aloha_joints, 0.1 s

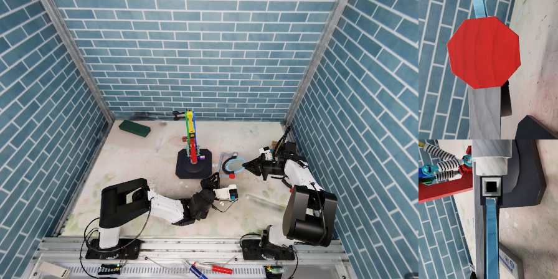R joints -15 81 52 -44 -63 22, 295 -228 169, 35 83 -44, -24 -37 -90, 5. L joints -73 113 50 51 -50 64, 262 -105 139, 92 -37 -13, -23 -22 -95, 12. Camera -151 -63 861, 65 -1 -76, 0 -100 1
[-1.267, 1.975, 0.881, 0.886, -0.872, 1.122, 0.13, -0.262, 1.420, 0.902, -0.772, -1.096, 0.386, 0.05]

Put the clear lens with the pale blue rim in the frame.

[-1.267, 1.975, 0.881, 0.886, -0.871, 1.123, 0.00, -0.242, 1.405, 0.881, -0.719, -1.081, 0.433, 0.00]
